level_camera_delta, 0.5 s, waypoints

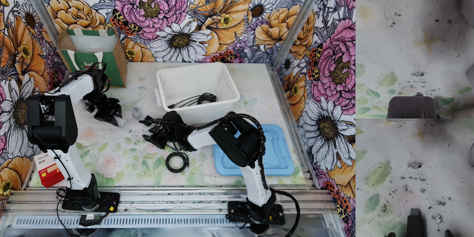R -108 823 456, -79 54 29, 34 -1 94, 39. L -237 763 490, 35 93 -9, 36 -5 93, 34. Camera 844, 2 83 55, 100 -2 0

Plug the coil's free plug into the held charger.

R501508500498501500501 L500500500500500500466
